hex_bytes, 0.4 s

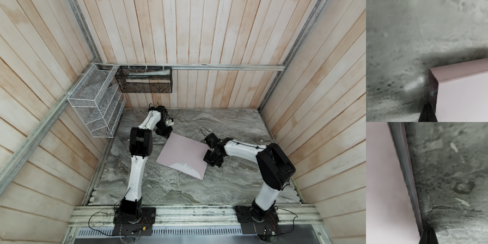R 161 860 392, -21 98 4, 86 20 -47, 0. L -99 862 586, 30 95 -11, 87 -32 -37, 0. Camera 876, 0 76 65, 100 -1 0

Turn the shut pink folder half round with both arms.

71983A7FD811827947FFF89A8938337B9886936FFF
